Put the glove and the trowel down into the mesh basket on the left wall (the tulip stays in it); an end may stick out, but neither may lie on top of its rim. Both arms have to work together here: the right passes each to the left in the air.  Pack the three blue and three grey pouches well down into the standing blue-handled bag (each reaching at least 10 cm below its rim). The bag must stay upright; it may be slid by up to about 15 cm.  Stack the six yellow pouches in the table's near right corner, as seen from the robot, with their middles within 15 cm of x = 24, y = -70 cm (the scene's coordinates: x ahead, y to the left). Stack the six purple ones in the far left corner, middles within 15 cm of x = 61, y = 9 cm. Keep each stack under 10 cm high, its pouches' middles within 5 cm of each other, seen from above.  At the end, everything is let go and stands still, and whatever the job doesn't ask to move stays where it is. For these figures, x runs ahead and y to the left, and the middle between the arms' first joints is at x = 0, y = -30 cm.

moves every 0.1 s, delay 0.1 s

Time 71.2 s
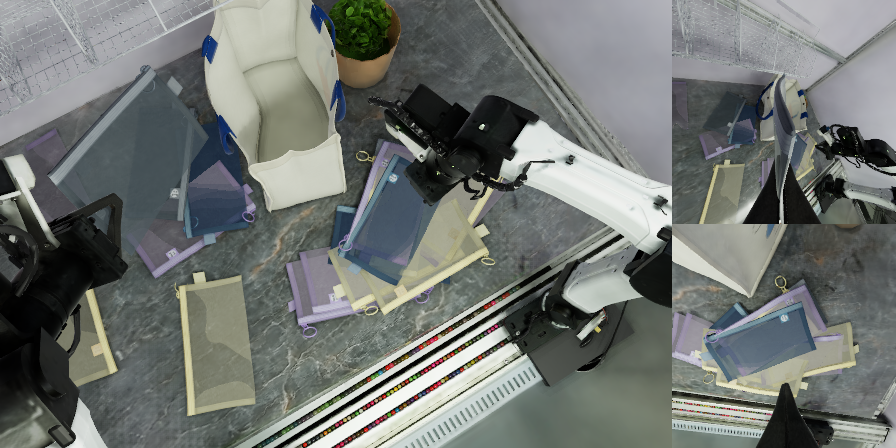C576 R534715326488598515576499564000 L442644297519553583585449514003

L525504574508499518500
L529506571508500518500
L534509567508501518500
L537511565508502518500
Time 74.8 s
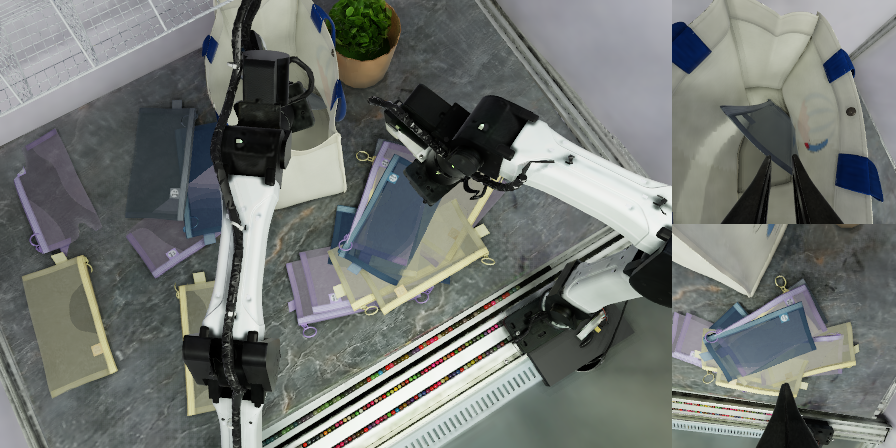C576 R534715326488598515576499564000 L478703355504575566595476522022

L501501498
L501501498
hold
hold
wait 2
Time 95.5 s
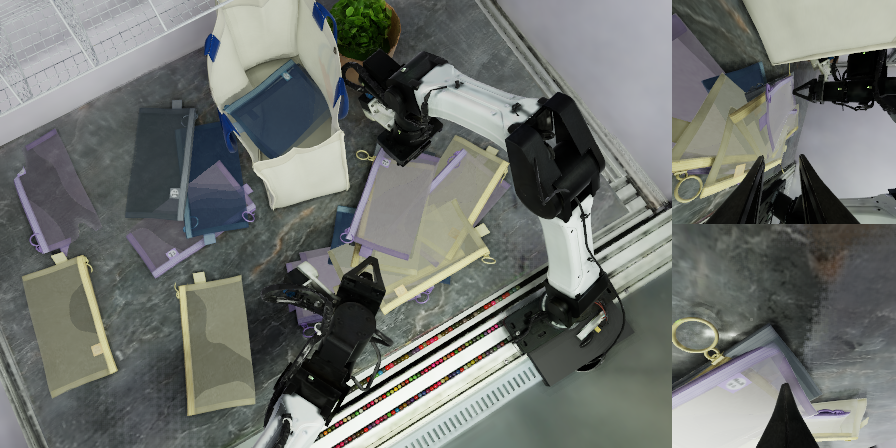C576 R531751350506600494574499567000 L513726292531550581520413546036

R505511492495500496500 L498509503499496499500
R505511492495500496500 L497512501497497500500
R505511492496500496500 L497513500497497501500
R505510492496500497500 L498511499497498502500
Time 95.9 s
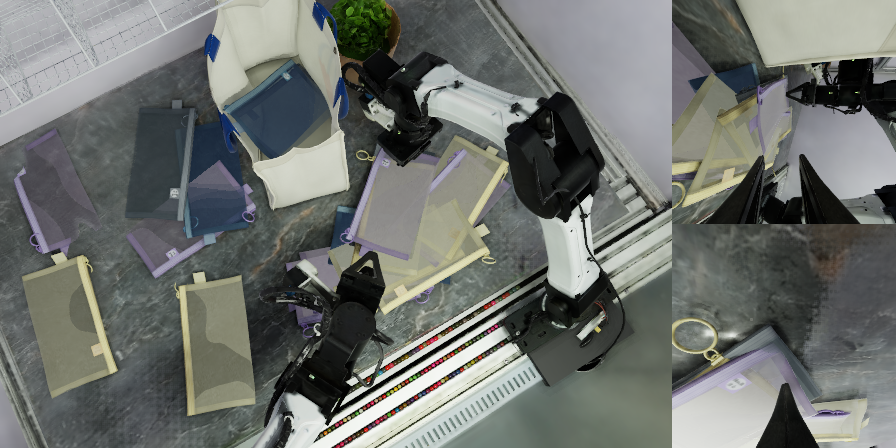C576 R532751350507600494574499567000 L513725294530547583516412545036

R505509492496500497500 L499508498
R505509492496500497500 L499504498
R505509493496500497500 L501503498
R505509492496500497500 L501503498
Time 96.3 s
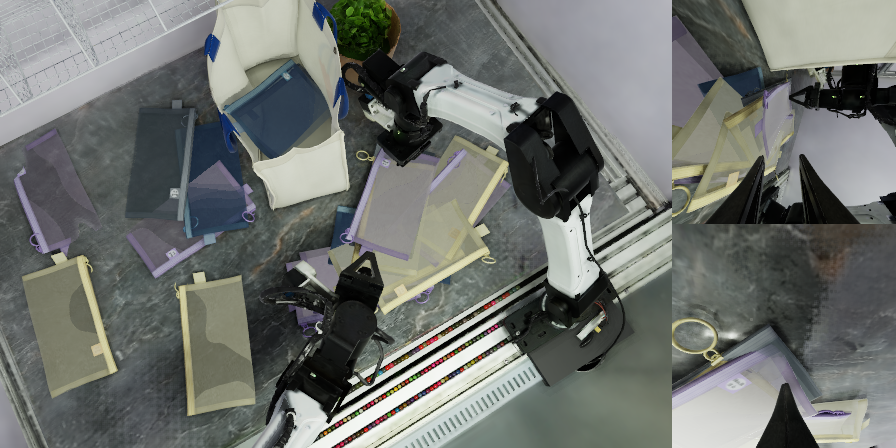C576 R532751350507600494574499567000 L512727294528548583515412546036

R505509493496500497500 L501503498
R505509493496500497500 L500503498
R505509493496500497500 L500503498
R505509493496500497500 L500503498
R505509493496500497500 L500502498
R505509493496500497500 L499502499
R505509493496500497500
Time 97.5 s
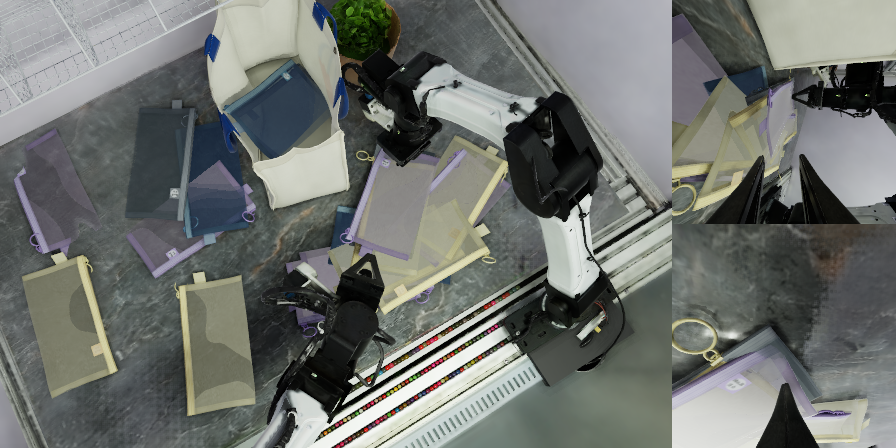C576 R532751350507600494574499567000 L512730294528551582517414548036

R505509493497500497500 L518497528506500496500
R505509493497500497500 L516491526508500495500
R505509493497500497500 L512492520509500494500
R505509492496500497500 L508499513508500495500
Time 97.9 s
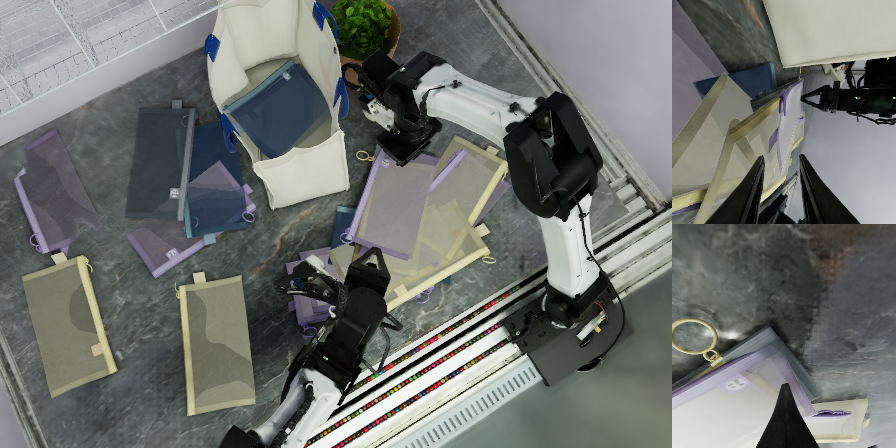C576 R532751350507600494574499567000 L515736298527552581518415549036

R505509493496500497500 L506503510507500496500
R505509493497500497500 L503512505504500498500
R505509493497500497500 L501519501501500499500
R505509493497500497500 L501512502
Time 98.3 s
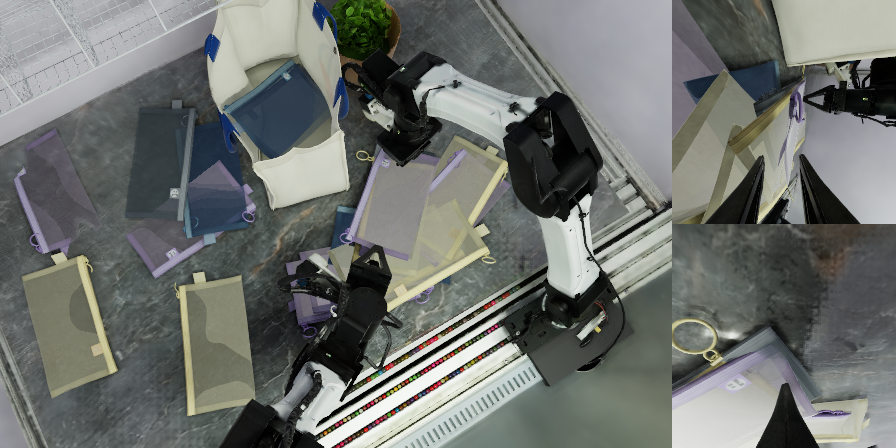C576 R532751350507600494574499567000 L516740300528550582516413547036

R505509493497499497500 L500508500
R505509493497499497500 L501507503
R505509493496499497500 L502507507498501501500
R505509493496499497500 L504507511
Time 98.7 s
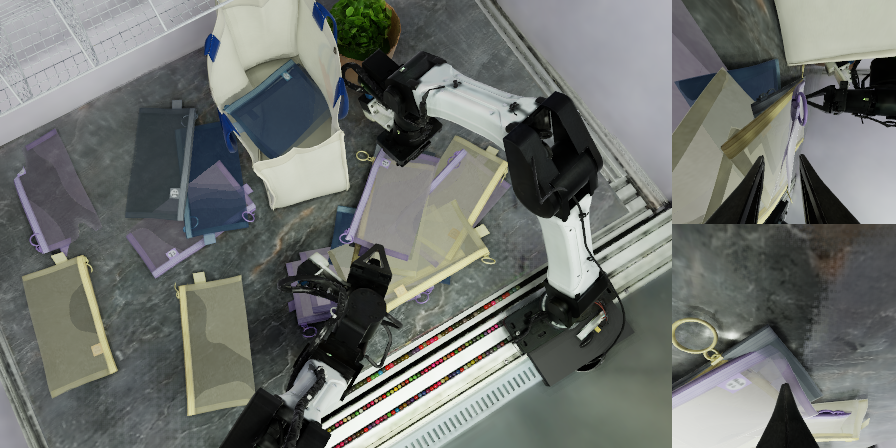C576 R532751350507600494574499567000 L517741301528548583515412546036

R505509493496499497500 L505506514
R505509493497499497500 L506508513497502502500
R505509493497499497500 L504510513496501503500
R505509493497499497500 L502504510496501503500
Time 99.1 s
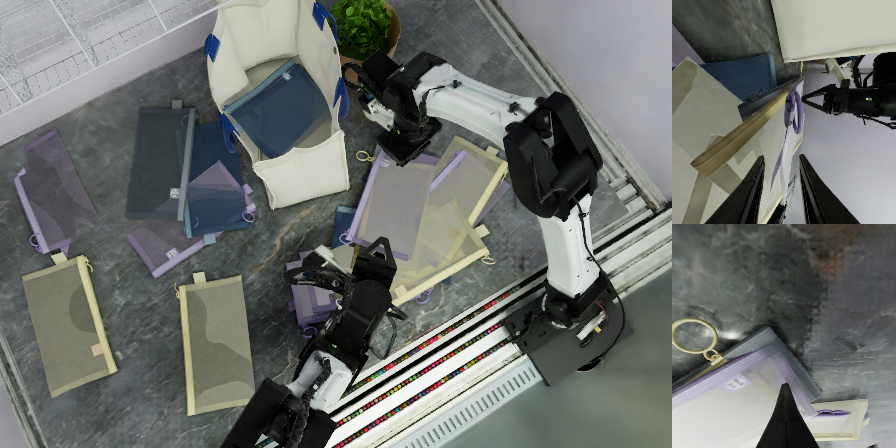C576 R532751350507600494574499567000 L519742304529548583515412545036

R505509493497499498500 L499498508495501503500
R505509493496499498500 L499488508497501502500
R505509493497499497500 L500478511499501501500
R505509493497499497500 L503474518503501499495
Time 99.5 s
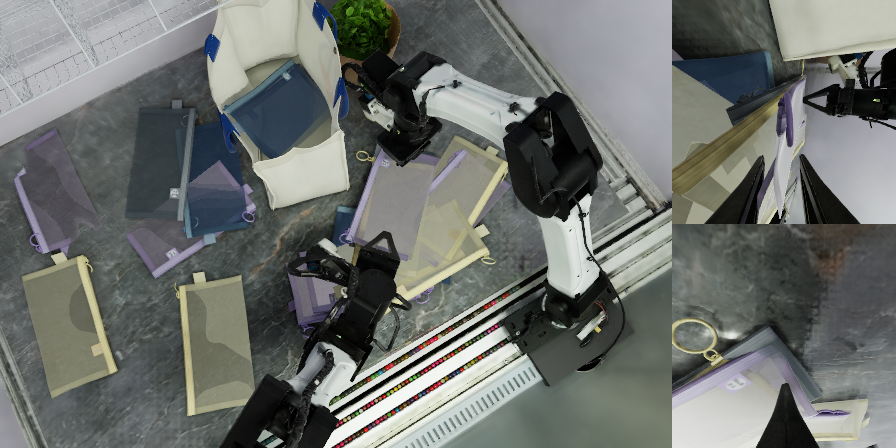C576 R532751350507600494574499567000 L520742306528551581517414548036

R505509493497499498500 L506471525507500497495
R505509493497499498500 L505475523508500497492
R505509492496499498500 L504480517506500498492
R504509492496499498500 L502485514505500498492
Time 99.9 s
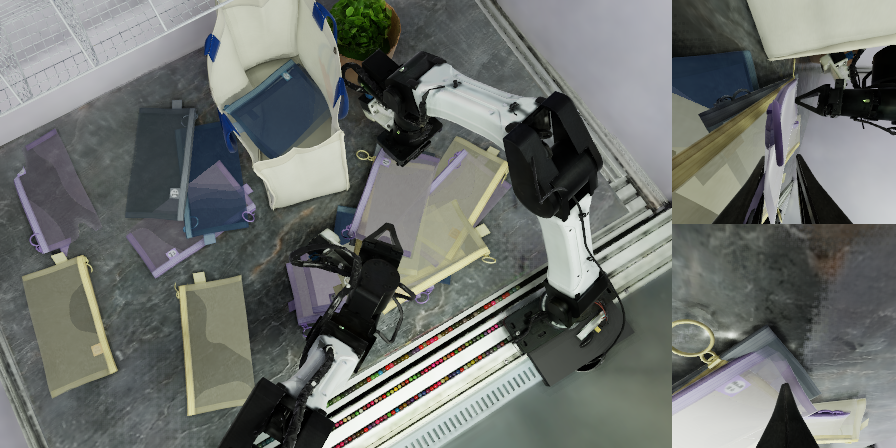C576 R532751350508600494574499567000 L521738309528550582517413547028

R504509492496499498500 L502485513505500498492
R504509492496499498500 L502484513505500498492
R504509492496499498500 L502484513505500497492
R504509492496499498500 L501485512505500497492
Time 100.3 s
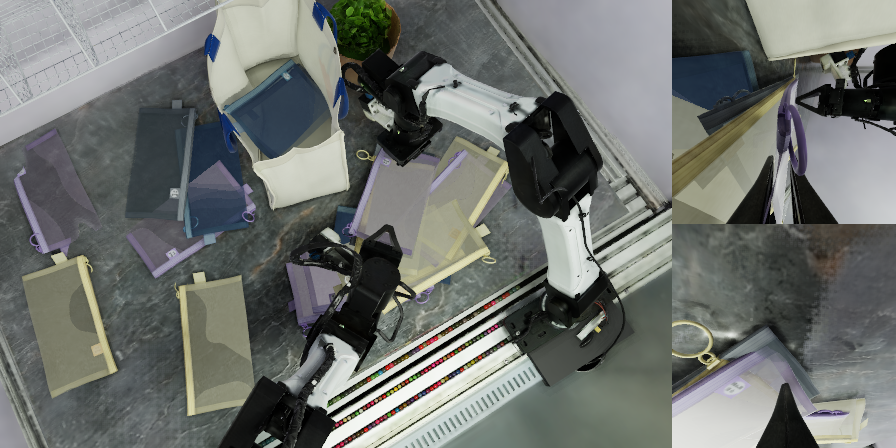C576 R532751350508600494574498567000 L521738310528550582517413547016

R504509491496499498500 L501488508504500498494
R504510491496500498500 L501492505503500499495
R504510491496500498500 L501494504503500499495
R504510491495500498500 L501495503502500499495
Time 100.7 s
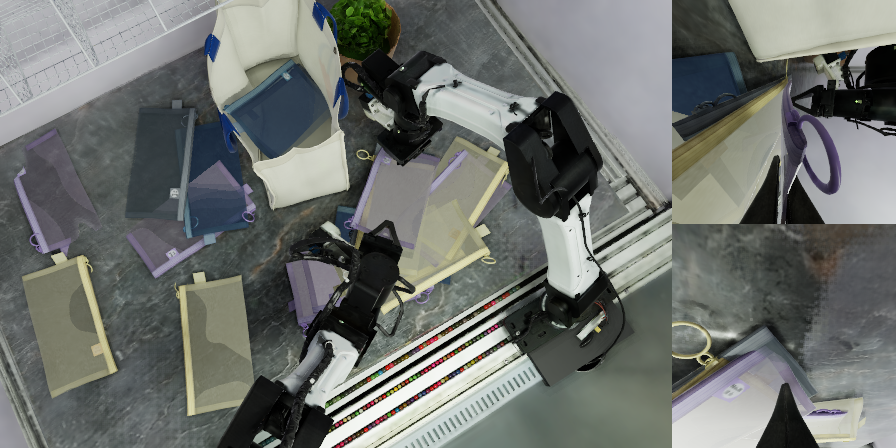C576 R532751350508600495574497567000 L522735312529547583516412544005

R503510490495500499500
R503510489495500499500 L499503499
R503510489495500499500 L499503499
R503510489495500499500 L499503499
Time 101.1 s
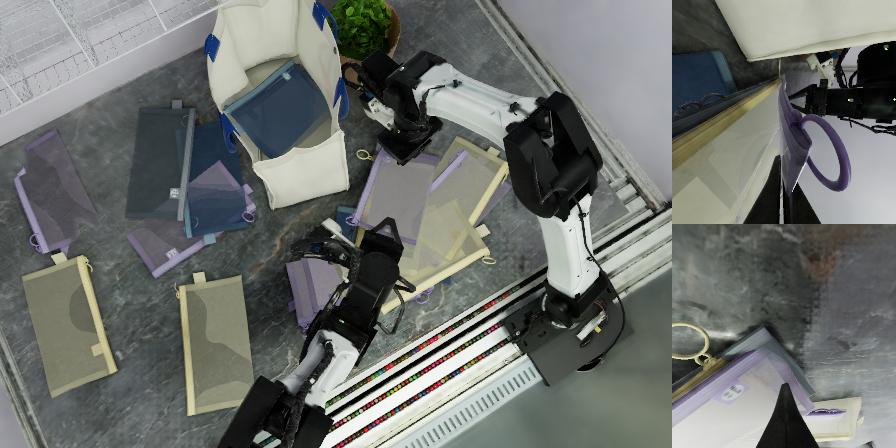C576 R532751350509600495574497567000 L522734313530545584516411542003

R505504487493500498500 L499498500500499499506
R507497484492500496500 L500493502502499498500
R509474482493499497500 L500478503509499496500
R511451480494498498500 L500464504517499493500
R524433484493496498500 L500455502521499492500
R533418492495495500500 L499447501525499491500
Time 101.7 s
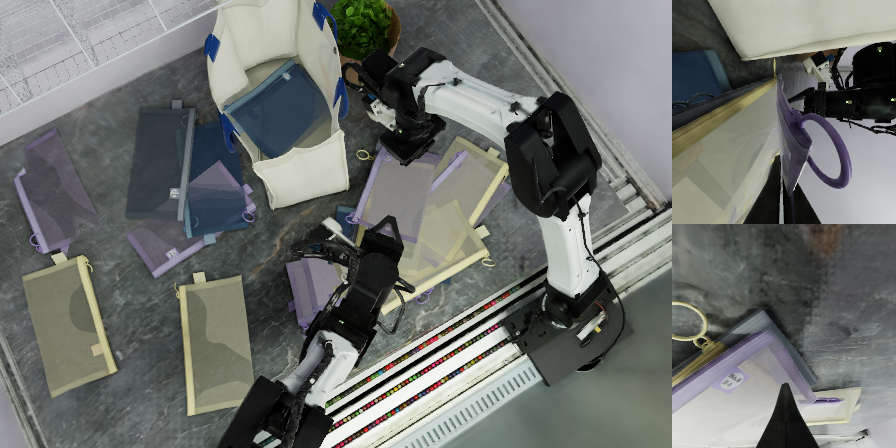C576 R534747348513599490574497568000 L522732314531541586514409539003

R541414511499498503500 L499450500523499492500
R549418526503502505500 L498458496520499494500
R537441520503501505500 L497472493513500497500
R521462506502498503500 L498483492508500499500
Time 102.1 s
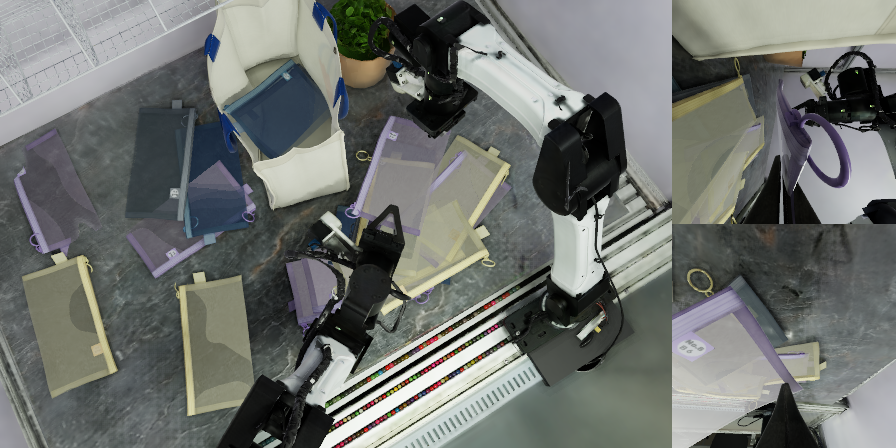C576 R545728354512599488576499565000 L522722315532522592506402521003

R507475494502495502500 L499488492505500500500
R500478494503495503500 L499491492503500501500
R500479498504496503500 L499494492
R501479499504498503500 L499495492
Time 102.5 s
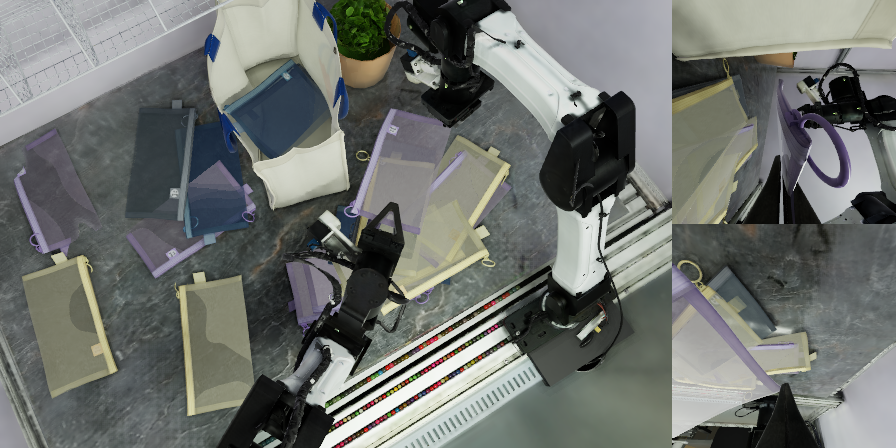C576 R549725354512598486575500566000 L522719315532518593504402517003

R501480500504498503500 L499495493
R500484501504499503500 L500496496
R499491502503499502500 L501499498
R500498501 L502501499
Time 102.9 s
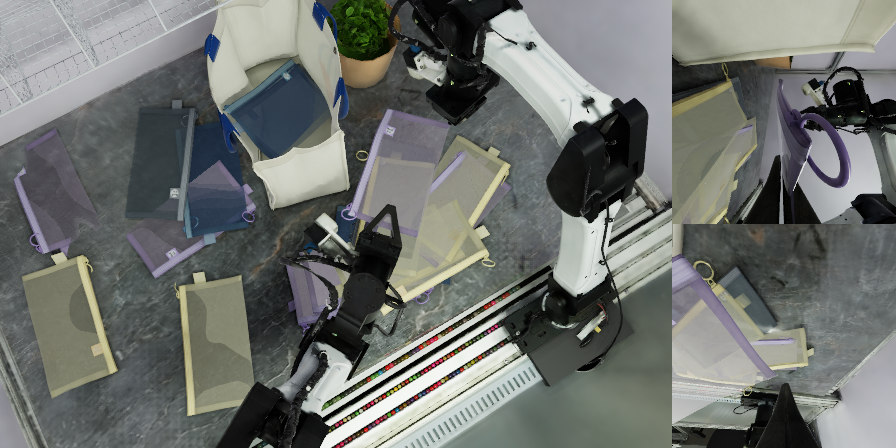C576 R549720354510599490574500568000 L521718314531517593505401516003

R499502502 L502501499
R499503502 L502501499
R499503501 L502501499
R499503502 L501502499
R500503502
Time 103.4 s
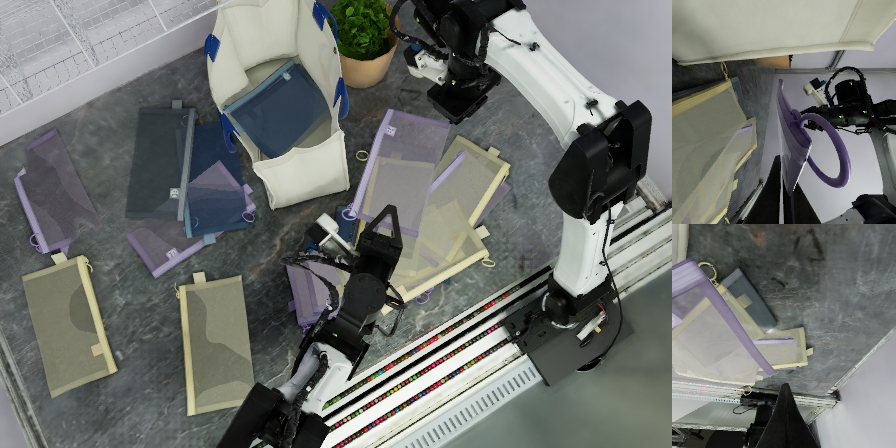C576 R549719354509599490573500568000 L521717314532517593506401516003

R500503502
R499503501
R499503501
R499503501
R500503501
R500503500
R500502500
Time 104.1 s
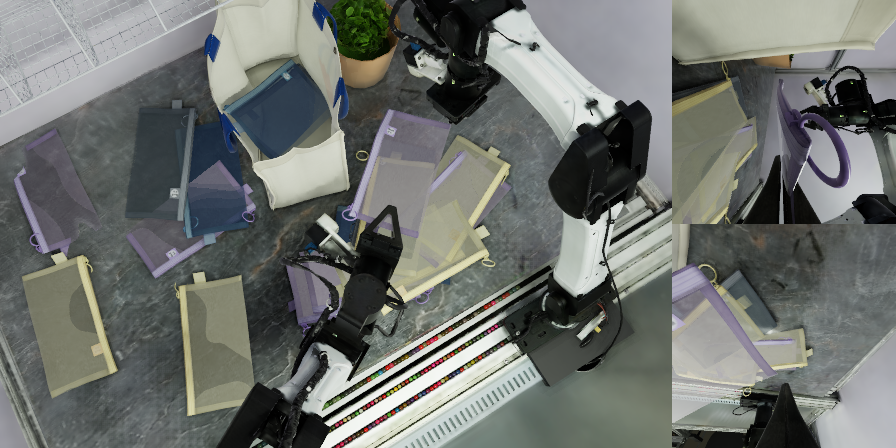C576 R549720354509599491573500568000 L521718314532517593506401516003

R500502499
R501502499
R500502499 L497507475492507501500
R501502499 L494513451484514503500
L485509437481516502500
L480502439483514499500
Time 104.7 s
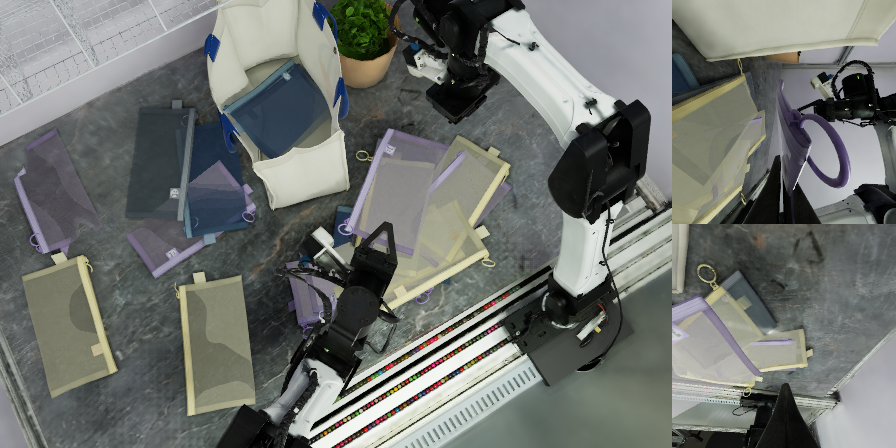C576 R549720354509599491573500568000 L519719304537524590509403522003

L472504446484510498500
L466511449483507498500
L462513453483504498500
L461512455485502497500
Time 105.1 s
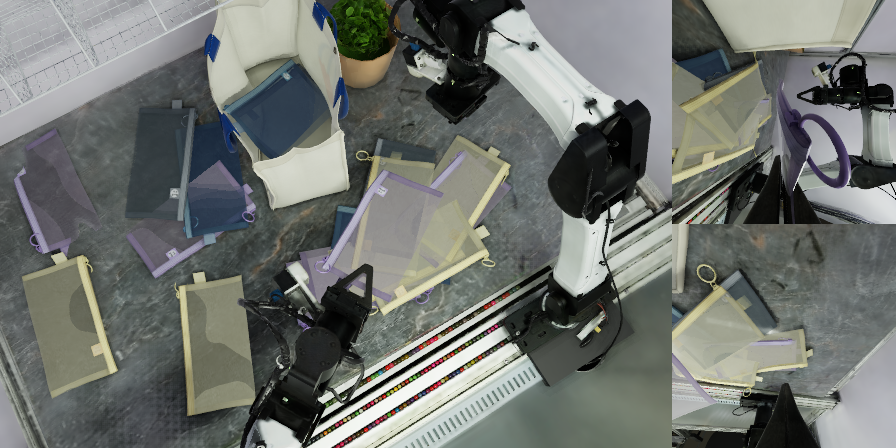C576 R549720354509599491573500568000 L510714287546529584508405529003

L459513459486500496500
L458516460486498495500
L455516464488494495500
L453515466491492494500
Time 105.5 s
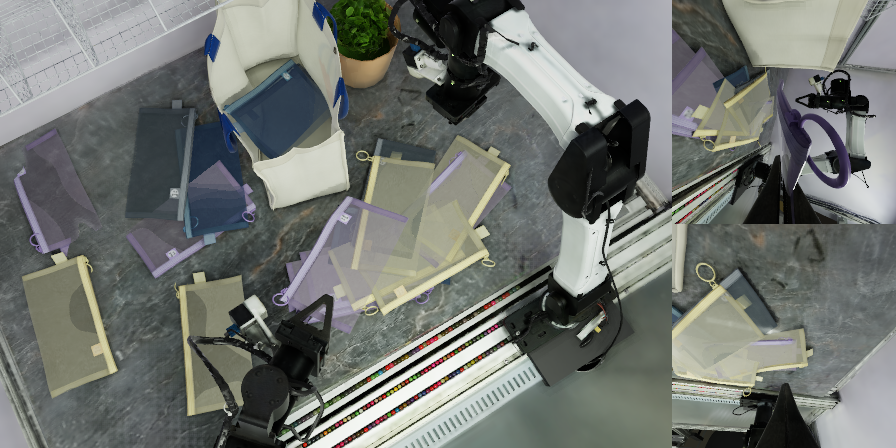C576 R549720354509599490573500568000 L494711276544530585502405532003

L445512474495487496500
L439509482498482497500
L433503493501479501500
L430500502503477504500
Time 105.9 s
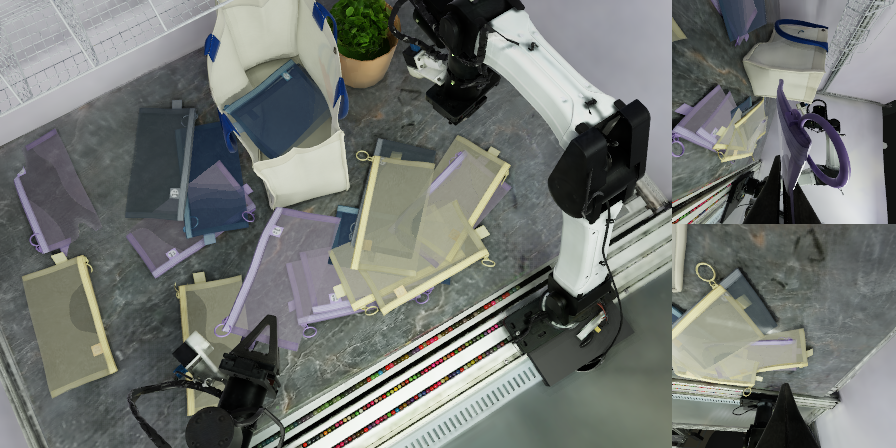C576 R549720354509599490573500568000 L473709269525524594492404527003

L429498511502478506500
L431494517503480508500
L433492523503483508500
L434485526505485509500
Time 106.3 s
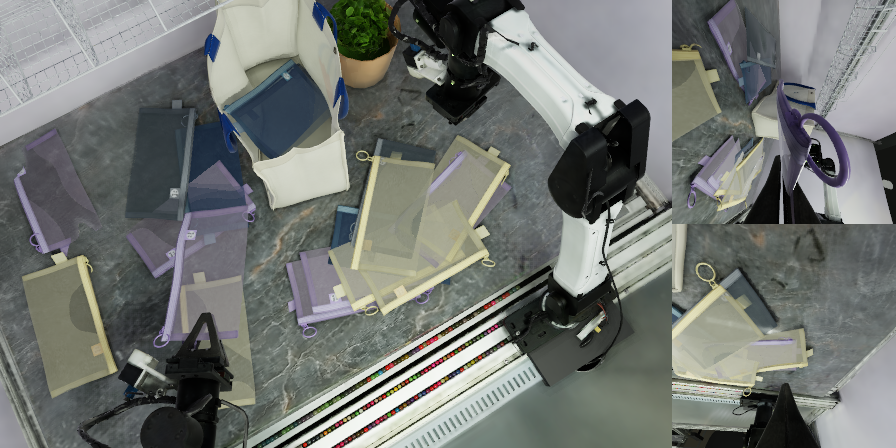C576 R549720354509599490573500568000 L449713271497528596487405528003

L436476531507487511500
L436472533509488512500
L435475535509488512500
L433478535509488511500
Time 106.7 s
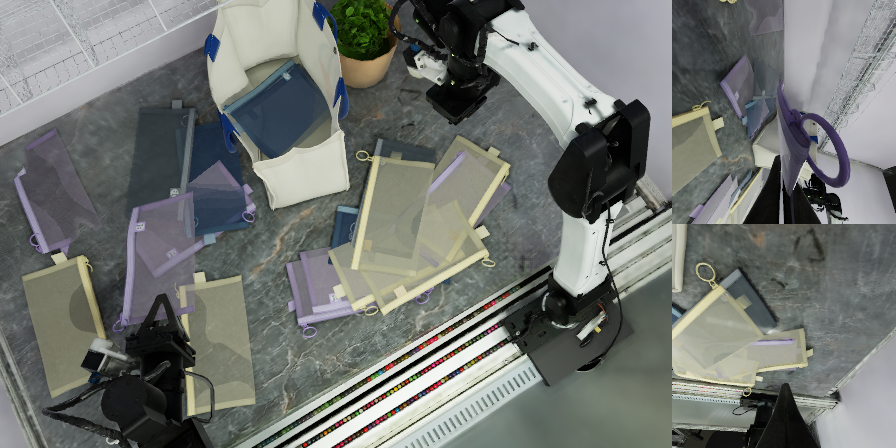C576 R549720354509599490573500568000 L431716279484532594485406529003

L433483537509488510500
L432485538509488510500
L432489540511489510500
L431492541511489510500
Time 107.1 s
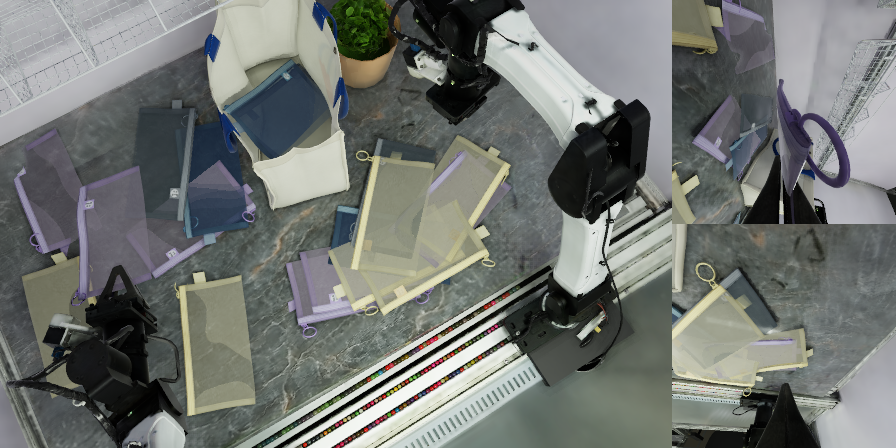C576 R549720354509599490573500568000 L412718291473528592487404525003

L430496542513489509500
L431498542514490508500
L432506541513490507500
L433515540512490505500
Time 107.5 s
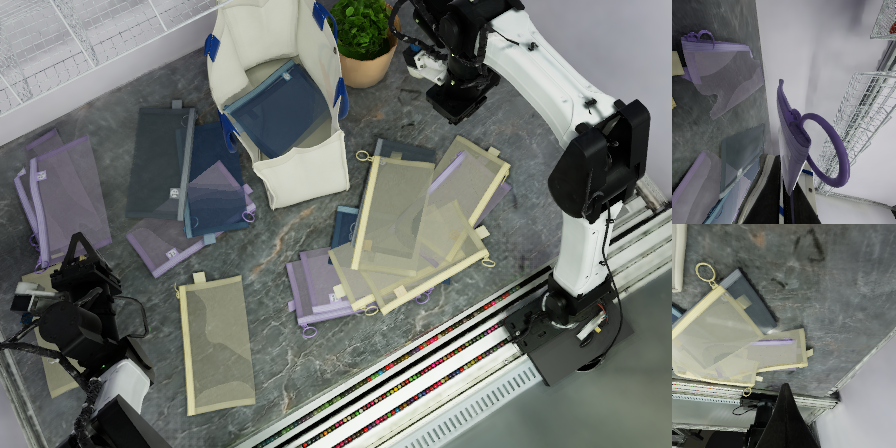C576 R549720354509599490573500568000 L393722305464519591491402517003

L447527531504492501500
L460535522497494497500
L475532512494496496500
L482531507492497495500
